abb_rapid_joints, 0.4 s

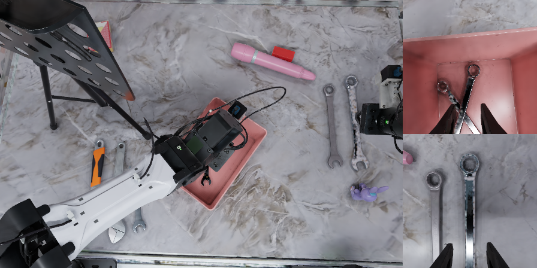R joints -15 100 66 -33 -6 -13, 387 -391 68, 41 0 -91, 0 -100 -1, 38. L joints -49 110 75 -26 -6 -8, 322 -28 60, 41 -28 -87, -63 -78 -5, 32. Camera 149 0 755, 26 2 -97, 3 -100 -1
T_ROB_R: MoveAbsJ [-15.1,100.2,66.2,-33.2,-6.4,-13.3], vmax, fine, tool0;
T_ROB_R: g_MoveTo 38.3;
T_ROB_L: MoveAbsJ [-48.8,110.2,75.4,-26.5,-6.5,-7.7], vmax, fine, tool0;
T_ROB_L: g_MoveTo 32.2;

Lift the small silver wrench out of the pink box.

T_ROB_L: MoveAbsJ [-48.4,116.4,75.2,-18.9,-6.2,-7.4], vmax, fine, tool0;
T_ROB_L: g_MoveTo 32.7;
